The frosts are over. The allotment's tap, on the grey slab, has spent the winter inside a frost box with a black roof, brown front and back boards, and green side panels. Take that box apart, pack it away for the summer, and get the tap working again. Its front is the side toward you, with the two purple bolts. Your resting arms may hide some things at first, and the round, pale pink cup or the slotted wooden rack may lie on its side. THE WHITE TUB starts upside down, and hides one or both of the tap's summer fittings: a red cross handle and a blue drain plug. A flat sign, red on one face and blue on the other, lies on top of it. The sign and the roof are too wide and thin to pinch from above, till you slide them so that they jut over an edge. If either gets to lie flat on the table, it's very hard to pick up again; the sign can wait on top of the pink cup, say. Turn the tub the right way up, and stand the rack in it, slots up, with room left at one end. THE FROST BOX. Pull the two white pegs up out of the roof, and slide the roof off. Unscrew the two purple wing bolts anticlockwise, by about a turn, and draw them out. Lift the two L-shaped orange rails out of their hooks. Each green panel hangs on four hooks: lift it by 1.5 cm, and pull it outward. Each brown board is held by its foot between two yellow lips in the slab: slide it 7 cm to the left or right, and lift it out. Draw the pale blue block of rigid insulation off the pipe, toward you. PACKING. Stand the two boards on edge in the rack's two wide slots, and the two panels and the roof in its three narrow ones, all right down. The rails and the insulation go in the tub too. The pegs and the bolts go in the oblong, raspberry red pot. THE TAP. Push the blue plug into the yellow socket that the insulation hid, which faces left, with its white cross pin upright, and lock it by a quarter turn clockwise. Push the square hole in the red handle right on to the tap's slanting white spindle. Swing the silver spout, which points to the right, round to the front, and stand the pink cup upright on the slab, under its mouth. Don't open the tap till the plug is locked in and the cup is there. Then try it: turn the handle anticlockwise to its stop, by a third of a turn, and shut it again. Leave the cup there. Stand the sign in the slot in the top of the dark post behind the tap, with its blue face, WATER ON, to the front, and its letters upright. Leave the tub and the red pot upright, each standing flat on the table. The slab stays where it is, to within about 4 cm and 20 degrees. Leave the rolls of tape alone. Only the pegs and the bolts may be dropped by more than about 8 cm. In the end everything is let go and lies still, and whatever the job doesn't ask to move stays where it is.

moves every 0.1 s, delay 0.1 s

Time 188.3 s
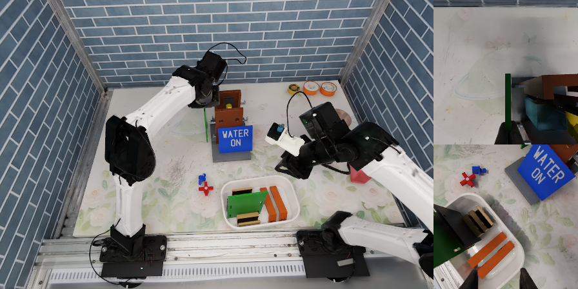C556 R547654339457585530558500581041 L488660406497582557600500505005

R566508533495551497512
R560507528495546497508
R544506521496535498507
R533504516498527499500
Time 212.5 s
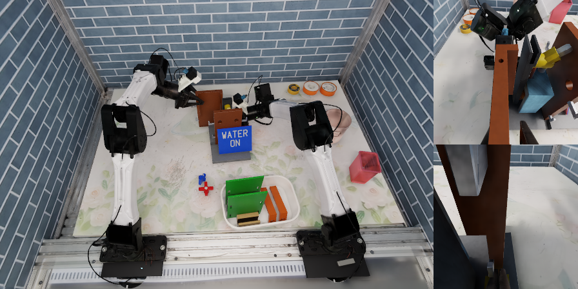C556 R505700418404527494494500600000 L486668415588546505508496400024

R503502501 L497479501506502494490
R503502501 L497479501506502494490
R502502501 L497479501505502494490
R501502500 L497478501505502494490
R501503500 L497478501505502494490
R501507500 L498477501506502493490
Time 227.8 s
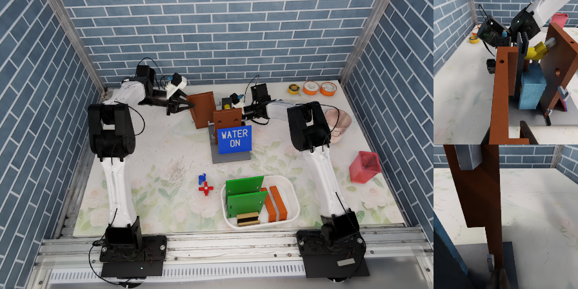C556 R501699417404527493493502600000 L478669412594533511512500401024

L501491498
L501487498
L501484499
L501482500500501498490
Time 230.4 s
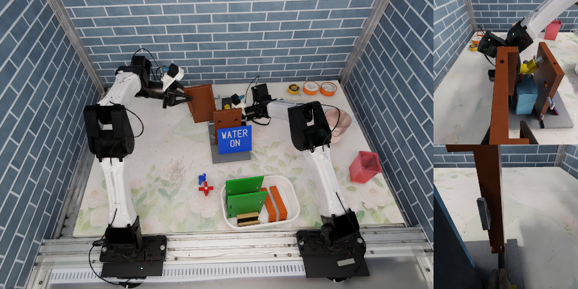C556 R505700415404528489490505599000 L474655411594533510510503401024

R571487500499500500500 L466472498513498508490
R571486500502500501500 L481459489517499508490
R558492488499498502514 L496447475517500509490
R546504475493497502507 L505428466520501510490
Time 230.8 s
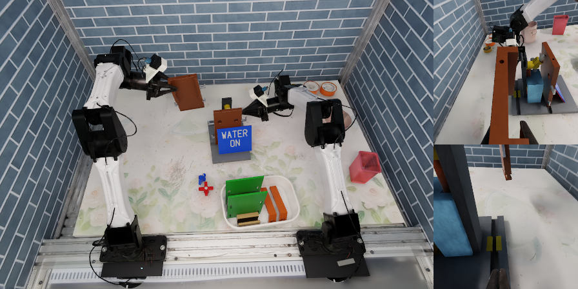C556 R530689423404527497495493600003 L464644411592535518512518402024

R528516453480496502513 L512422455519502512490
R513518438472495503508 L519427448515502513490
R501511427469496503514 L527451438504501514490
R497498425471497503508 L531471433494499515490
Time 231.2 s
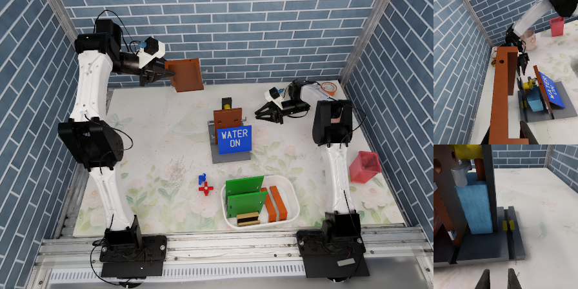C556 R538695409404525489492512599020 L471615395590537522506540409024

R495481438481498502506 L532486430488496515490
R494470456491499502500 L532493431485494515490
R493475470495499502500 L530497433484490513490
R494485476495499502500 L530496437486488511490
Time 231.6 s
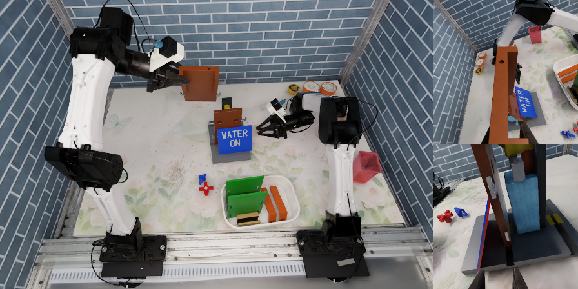C556 R537689393404522485491525596025 L486606369587547515499532405024

R496495484494500501500 L530494440488485508490
R497500487494500501500 L531489445491482506490
R497498491495500500500 L532486450492480501490
R497496492496500501500 L534484455493478498490
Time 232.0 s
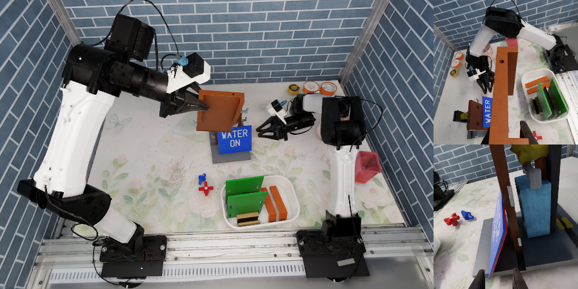C556 R537689391404521485491526596025 L499601340584553510499520402024

R497495492495500500500 L539477458492478491490
R497496491495500500500 L545469460493478485490
R498496493496499500500 L546480460491481482490
R499497496 L545492458490484479490
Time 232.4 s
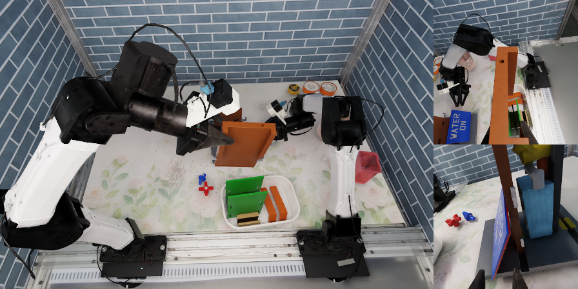C556 R536688390404521484490528595025 L512596312587549505500509400024

R500499498 L533524476492484482490
L525544491495484484490
L516556511498483485490
L513557518501485485490
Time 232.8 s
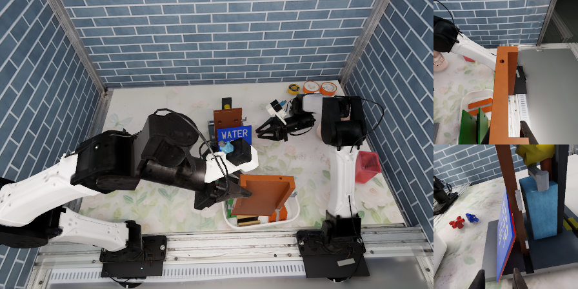C556 R536687389404521483490530595025 L516619298587550501502498400024

R500502501 L511556519503488485490
R500503500 L509555517504491487490
R500504500 L509538524505491487490
R500504500 L510522531505491488490
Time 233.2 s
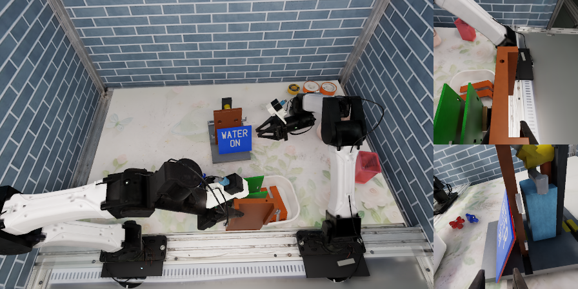C556 R536686389404521483490529595025 L514645299585552502505496400024

R500503500 L511502533506491487490
R500503500 L510494530507491487490
R500503500 L509490523508493489490
R500503500 L508490521508492491490
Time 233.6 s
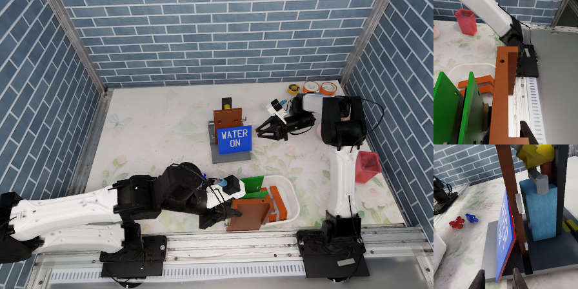C556 R536686389404521483490529595025 L514652303587549502506493400024

R500503500 L507490520508492493490
R500503500 L507492520508491493490
R500503500 L506492519508491494490
R500502500 L506492519507491494490
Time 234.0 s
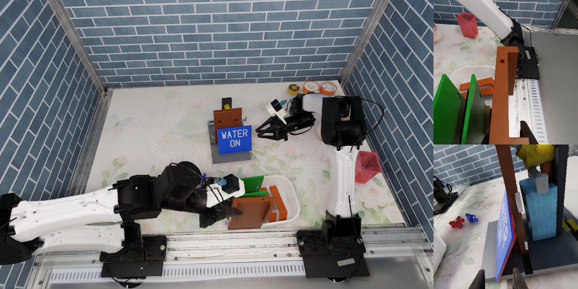C556 R536687389404521483490530595025 L515652304588548504507494400024

L506492517506492494490
L506491514505494494490
L505492510504495495490
L503493506503497497490
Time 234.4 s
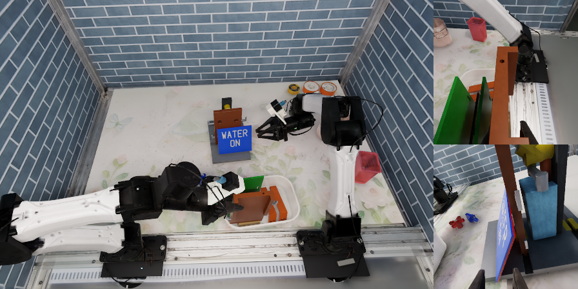C556 R536687389404521483490530595025 L516651307589545510512498401024

L502495503
hold
hold
L500500498
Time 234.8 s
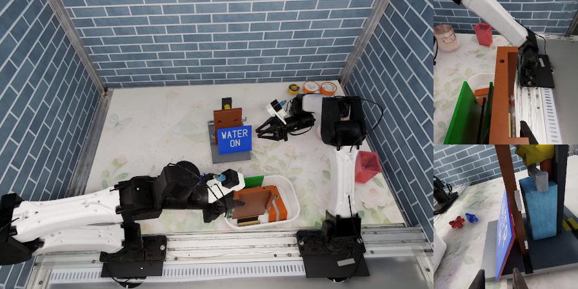C556 R536687389404521483490530595025 L516650309589543513515500401024

L500500498
hold
R492503501495501500500 L500503498499502499490
R483506503491501500500 L501506497500504498490
R475508500487500499500 L499512497500505498490
R471509497485498499500 L498517499500505499490
R477509496486499499500 L496518500499504500490
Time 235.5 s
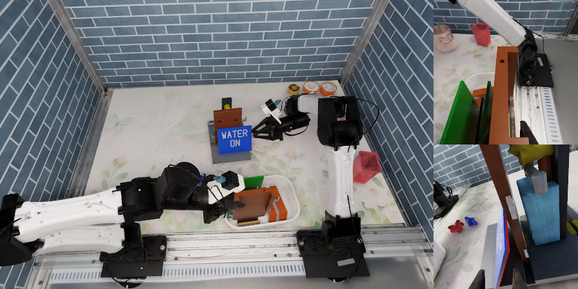C556 R529689389404520480489538592025 L516653309590543511512500401024

R484508497488500500500 L496515500499503500490
R493504500493501500500 L497508498
R498503501495501500500 L499502497
R500503500497501500500 L499499497
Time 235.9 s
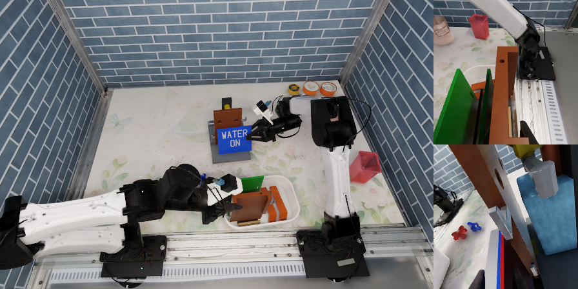C556 R525690388405520477488546588025 L515658309589544510511500401024

R500503500 L499498498
L499499498
L499499498
L499500498
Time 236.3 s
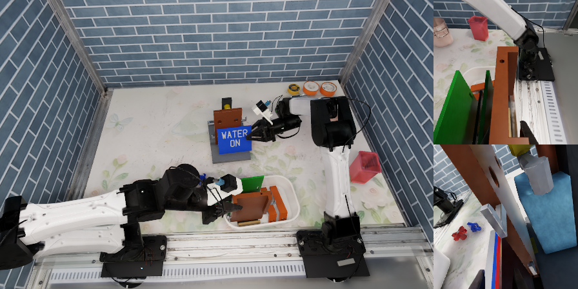C556 R525690389405519478489547588025 L515657309590543509510500401024

hold
R501501498
hold
hold
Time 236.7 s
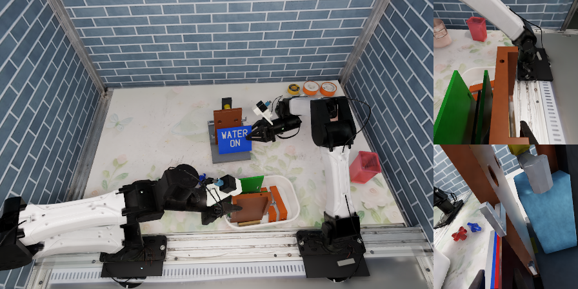C556 R525691388404519478489547587025 L515657308590543508509499400024

hold
hold
R500499500500500500475 L502500500500498500490
R500499500500500500475 L504500500500495500490
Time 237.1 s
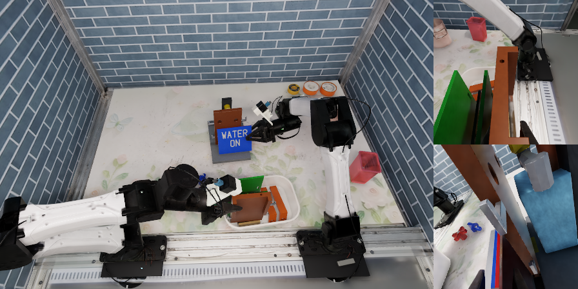C556 R525691388404519478489548587009 L515657308590543508509499400024

R500500500500500500492 L503500501500495500490
R500499500 L502501502500496500490
L501502503500496501490
L501502502500497501490
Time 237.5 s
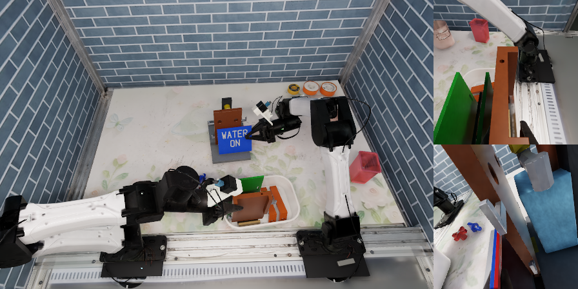C556 R525691388404519478489548587004 L516657309590542511512501401024

R501493490499500500497 L501502501
R503487479497500500497 L501502501
R503467477
R503447481
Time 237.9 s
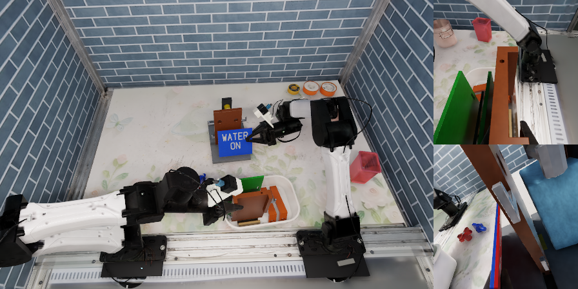C556 R526691383404516477489554584004 L516657309589543513514501401024

R502421493508499499497
R502406498511500499497
R501401506514500500497
R500402510516500499497
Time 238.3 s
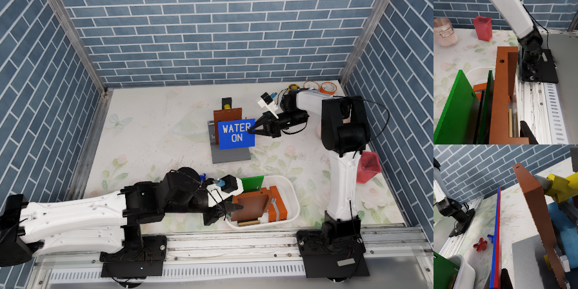C556 R526670383404517478488546588004 L516657309589543513515500401024

R495405517520500500497
R491409521523501500497
R487425527525501500497
R483442532526501500497
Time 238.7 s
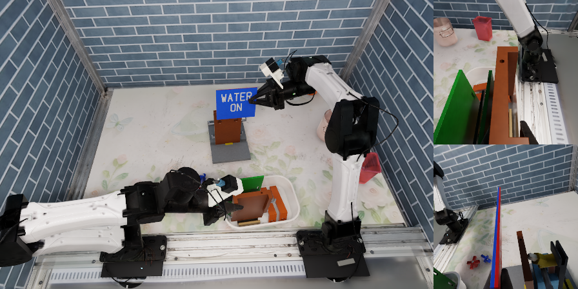C556 R524637392403518484488519597004 L516657309589543513515500401024

R484481540519501499497
R487518549511502498497
R491539545504503496497
R494539537503503496497
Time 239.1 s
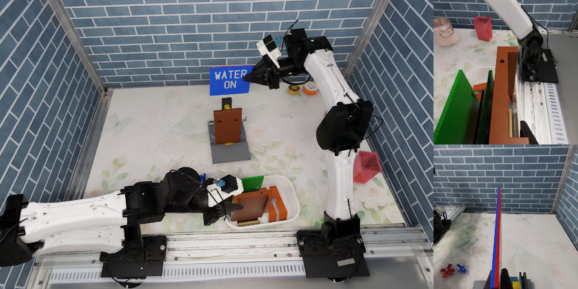C556 R519635404403518487488505599004 L516657309589543513515500401024

R497520524505503497497
R498505517508502498497
R499496512508502499497
R499497509507501499497
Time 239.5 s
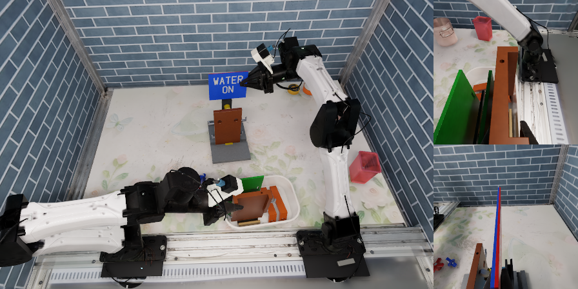C556 R518642409403520488489506599004 L516657309589543513515500401024

R499499508505501499497
R500499507505501498497
R500499505504501498497
R500499504504501498497
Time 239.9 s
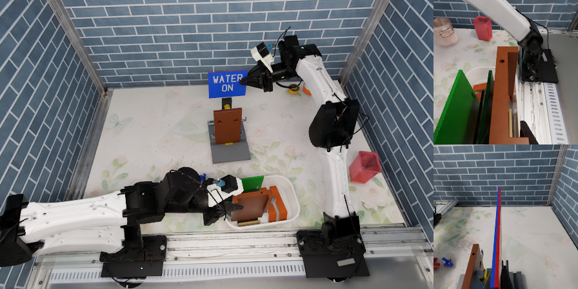C556 R518641410403520489489504599004 L516657309589543513515500401024

R500500503503501499497
R500499503503501499497
R500499502
hold
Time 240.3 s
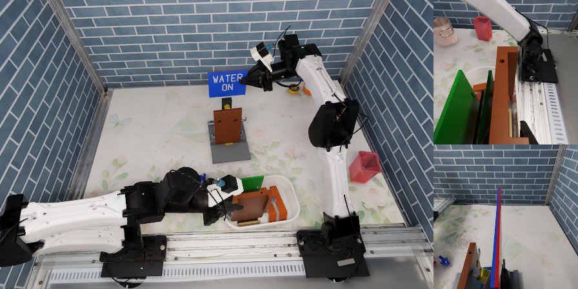C556 R518642411403521490490502599004 L516657309589543513514500401024

R500498499
R500497498
R500496498
R500493498
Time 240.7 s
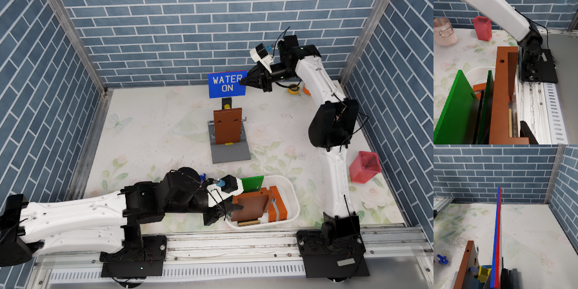C556 R518644412403522490490502600004 L516657309589543513514500401024

R500492498
R500492497
R500492497
R500493498
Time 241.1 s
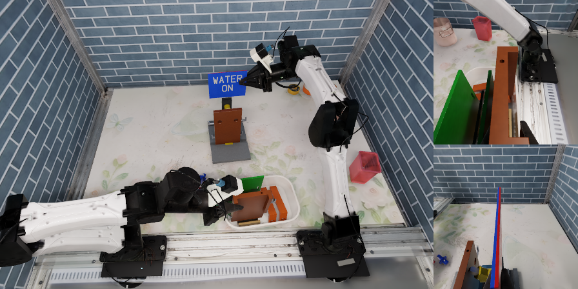C556 R518643412403522490490502600004 L516657309589543513514500401024

R500495498
hold
hold
hold
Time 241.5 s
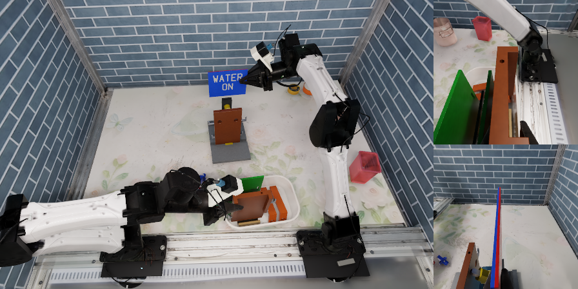C556 R518641411403521490490501600004 L516657309589543513514500401024

hold
R500504501 L500499499
R499507501501500501497 L500499498
R499510500 L500499498
R500510500500500500497
R500503502
L500499502
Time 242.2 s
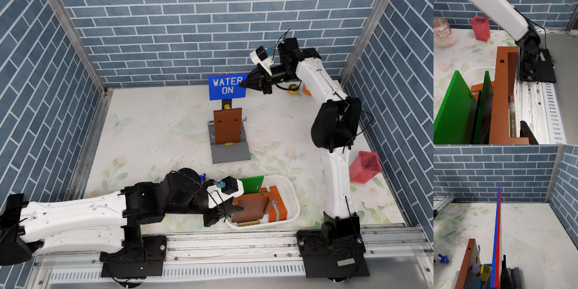C556 R518645411403522490491503600004 L516657308590543512513500401024

L500499502
hold
hold
hold
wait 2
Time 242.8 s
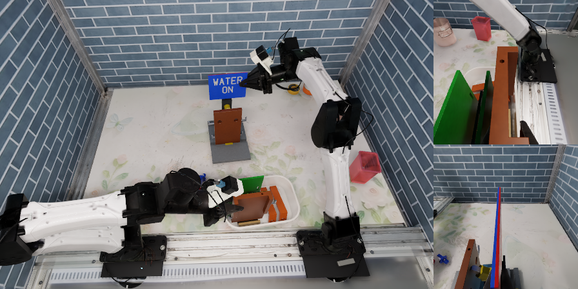C556 R518644411403521491491501600004 L516657308589543513514500401024

R500502501
R500503501
R499503501
R499506501 L500502500
R499508502501500501497 L501504500500500499490
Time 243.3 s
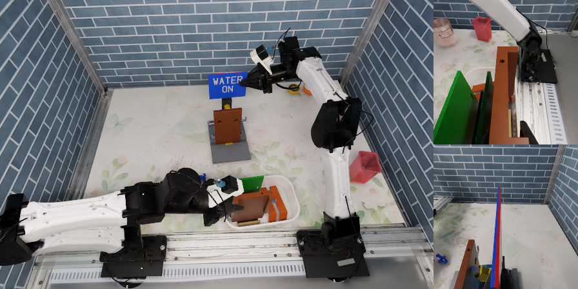C556 R518644411403521491491500600004 L516657309589543513514501401024

R499511501499500500497 L500507500
R500513499 L500512500499500500490
R500507498 L498514499
R500507498 L497517499
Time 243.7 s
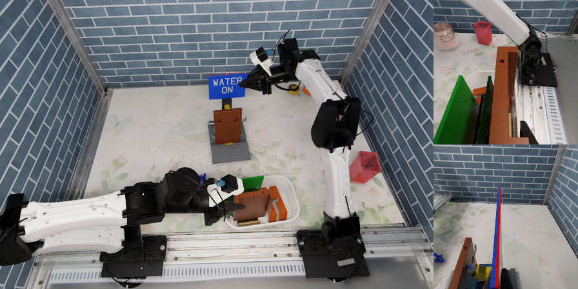C556 R518646412402520490490498599004 L517656309591540513514501401024

R500507498497500499497 L497516499499500503490
R500507498497500498497 L497514499
R500507498497500498497 L497514499
R500506498497500499497 L497514499
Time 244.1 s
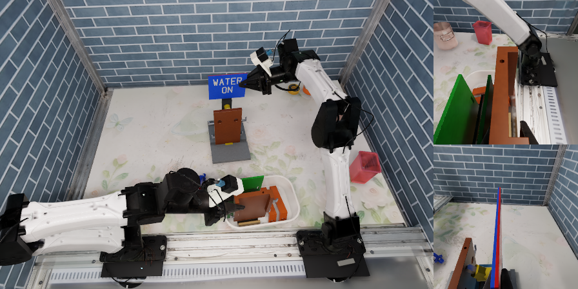C556 R518646412402520490490498599004 L517656309591540513514500401024

R500506499497500499497 L497513499
R500506499497500499497 L499508499
R500506499497501499497 L500503500
R500505499497501499497
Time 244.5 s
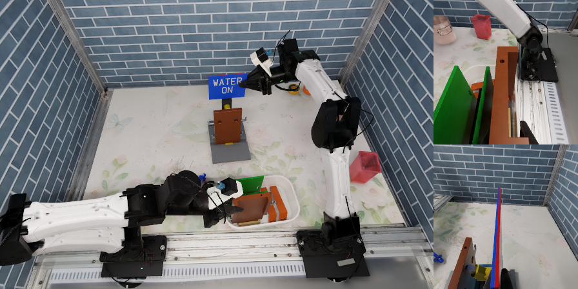C556 R518646411402520490489497599004 L516660308590543513514500401024

R500506499497501498497
R500505500497501498497
R500505500497501498497
R500505500497501498497
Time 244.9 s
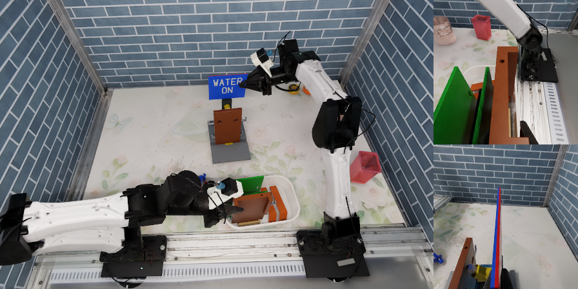C556 R518646411402519490490497599004 L516660308590542513514500401024

R500502500497501498497 L501503501500500499490
R500500499498500498497 L502505501501500498490
R500498499 L501511500
R500495499 L501513500500500499490
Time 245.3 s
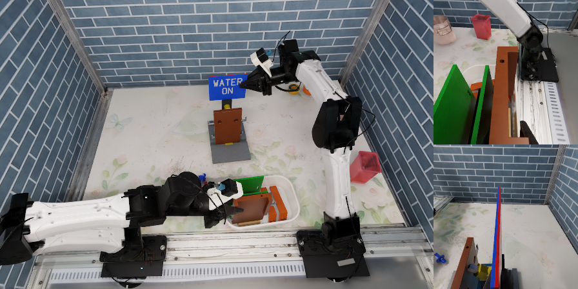C556 R518646411403522491491501600004 L516662308590542513514500401024

R499494499 L500512500500500500490
R499494499502499503497 L499515500
R499494499502498504497 L499510500
R499494499502498504497 L499506500
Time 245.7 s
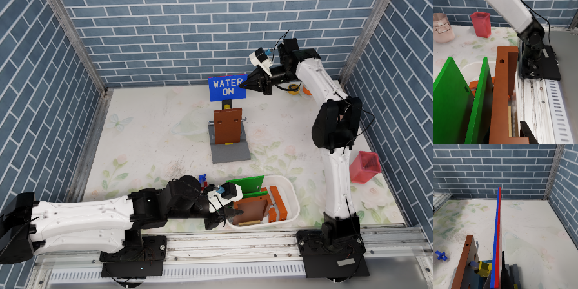C556 R519647411403525492492502600004 L516666309590541513514500401024

R498490499502498505497 L499504500
R498490499502498505497 L499503500
R498491499502498504497 L499503500
R499491499502498504497 L499503500
R499491499502498504497 L499503500
